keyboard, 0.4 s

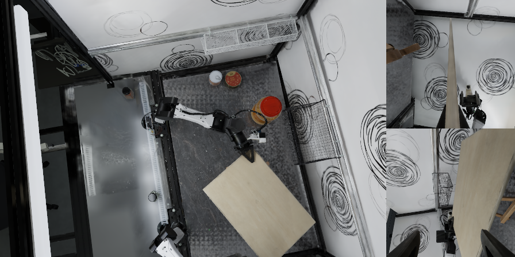R 191 1109 -340, 77 24 60, -18 97 -15, 70. L 266 1206 48, 47 9 -88, 11 -99 -4, 8. Camera 1537, 0 99 16, 100 0 0

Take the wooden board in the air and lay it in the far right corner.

L> a5 r1 s17 k2 j3 x8
